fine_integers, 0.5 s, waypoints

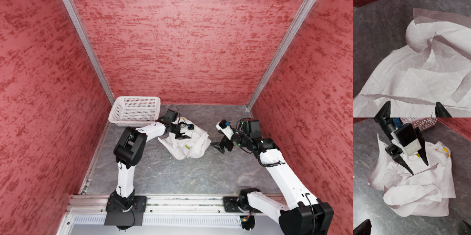R 273 -164 237, 46 66 -59, 82 -57 0, 91. L 377 -36 116, 8 -82 -57, -96 8 -26, 45. Camera -125 56 883, 64 -1 -77, 0 -100 1
27307,-16399,23739,-21957,-11419,-11175,9052,37676,-3612,11615,15089,-18829,10591,4525

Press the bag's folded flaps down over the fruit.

27307,-16400,23741,-21965,-11409,-11183,9040,35673,-150,17843,15765,-18167,9814,9046
